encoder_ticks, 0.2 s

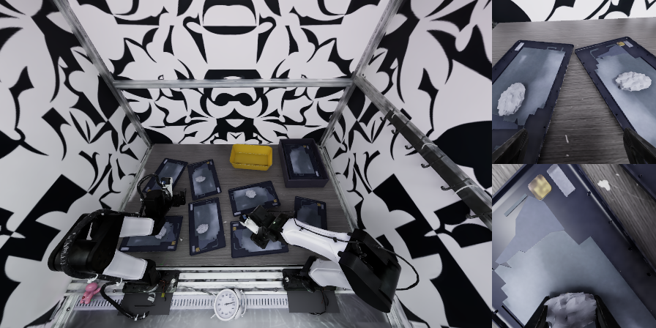R joints 47 77 34 -30 -5 -8, 160 -111 18, 13 26 -96, 83 -55 -4, 43. L joints -2 90 19 45 0 1, 374 295 52, 88 -3 -47, -4 -100 -2, 94. Camera -49 -55 801, 62 -1 -78, -1 -100 1
2586,2924,2438,1707,1996,1953,43,2025,3074,2266,2560,2050,2063,94

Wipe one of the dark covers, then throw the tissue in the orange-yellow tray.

2460,2907,2419,1674,1990,1801,0,2025,3074,2266,2560,2050,2063,94
